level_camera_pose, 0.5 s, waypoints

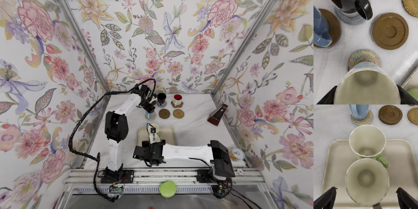R -17 666 237, -3 73 68, 100 -1 5, 94. L -61 676 521, 28 93 24, 70 -3 -72, 81. Camera 793, 0 77 64, 100 0 0
R496666309497573568600499505094 L485669380528593524570497428081

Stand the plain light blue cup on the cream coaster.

R496666310499572570600497504095 L486667383530591527570498428060
